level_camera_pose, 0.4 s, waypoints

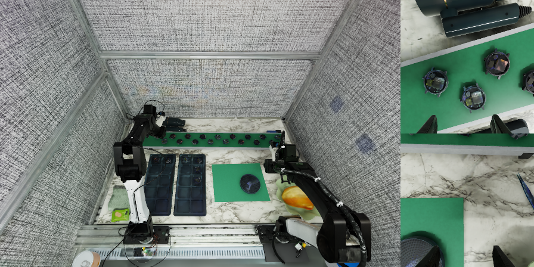R 370 770 430, 0 84 55, 100 0 1, 52. L -239 777 642, 10 91 41, 96 3 -29, 51. Camera 885, 0 77 64, 100 -1 0
R593693358500584555600500501052 L440694411510591541596503471051

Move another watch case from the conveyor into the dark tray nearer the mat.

R592693357500584555600499501052 L432701419510592537597500476052
